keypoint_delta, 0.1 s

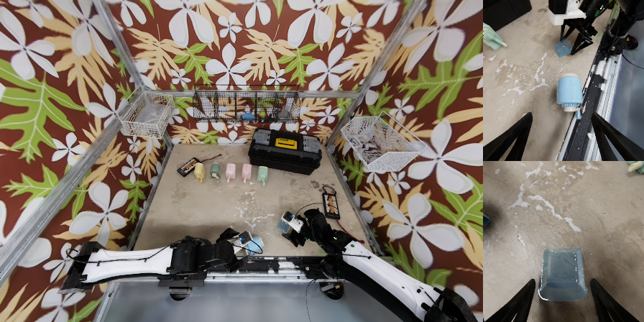R 227 774 202, -50 79 36, 58 0 81, 77. L 1 680 115, 65 68 33, 43 3 -90, 85. Camera 795, 0 78 63, 100 0 0

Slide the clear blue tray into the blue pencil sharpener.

R500500500503500504497500496 L495500491503493502506499494
